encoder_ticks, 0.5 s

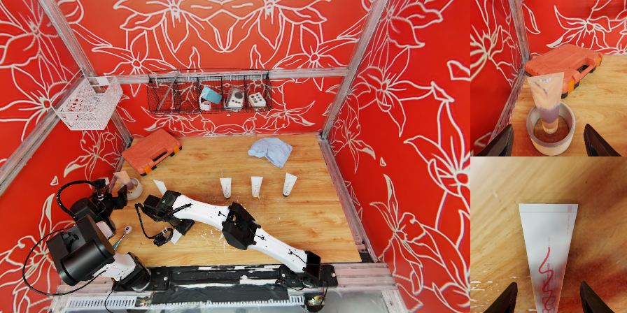R joints 71 152 145 -78 7 -73, 199 179 39, 15 4 -99, 60 79 12, 65. L joints 43 80 19 43 37 15, 322 457 136, 96 6 -26, 5 -100 -5, 70. Camera -146 -60 888, 64 1 -77, -2 -100 -3
2857,3776,3698,1157,2128,1222,65,2535,2958,2261,2533,2472,2218,70

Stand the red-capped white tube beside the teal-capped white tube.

2847,3778,3650,1200,2129,1219,66,2535,2958,2261,2533,2472,2218,70
